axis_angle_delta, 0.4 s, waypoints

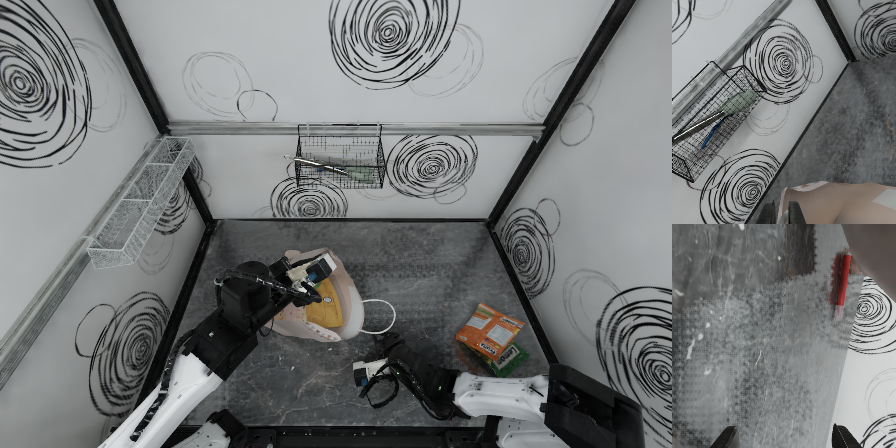R 230 -54 77, 73 43 -54, 49 23 84, 50. L 288 99 378, 77 -62 -16, -58 -56 -59, 8. Camera -75 64 892, 67 0 -74, 0 -100 1

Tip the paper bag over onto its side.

right position: 0.1 3.5 1.7; rotation: 0.36 -0.36 0.86 13.4; gripper: 5.0
left position: -0.8 -0.9 -4.1; rotation: 0.93 0.19 0.33 5.9; gripper: 0.4
